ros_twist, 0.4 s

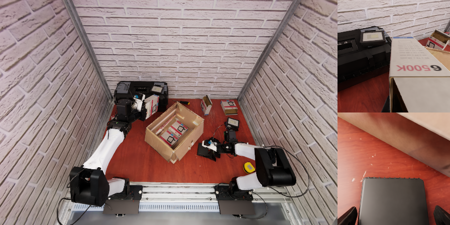R 253 -193 33, 28 65 -70, 96 -24 16, 93. L 398 197 283, 81 -44 -38, -46 -89 5, 3. Camera -128 71 893, 63 -1 -78, 0 -100 2

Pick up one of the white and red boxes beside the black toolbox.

right_twist: {linear: {x: 0.006, y: 0.000, z: -0.016}, angular: {x: 0.03, y: 0.18, z: 0.00}}
right_gripper: {position: 0.093}
left_twist: {linear: {x: 0.000, y: 0.000, z: 0.000}, angular: {x: 0.00, y: 0.00, z: 0.00}}
left_gripper: {position: 0.001}
